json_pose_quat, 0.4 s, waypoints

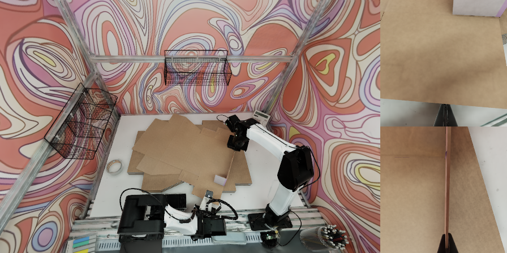R 345 -199 127, 14 -11 -98, -46 -89 3, 2. L 93 -5 28, 67 -28 -69, -38 -92 0, 0. Camera -104 102 887, 64 -6 -77, -7 -100 1
{"right": {"position": [0.345, -0.199, 0.127], "rotation": [0.036, 0.969, -0.232, 0.079], "gripper": 0.002}, "left": {"position": [0.093, -0.005, 0.028], "rotation": [0.077, 0.901, -0.179, 0.388], "gripper": 0.000}}

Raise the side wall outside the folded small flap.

{"right": {"rotation": [0.037, 0.969, -0.231, 0.079], "gripper": 0.000}, "left": {"position": [0.119, -0.002, 0.060], "rotation": [0.033, 0.910, -0.199, 0.363]}}
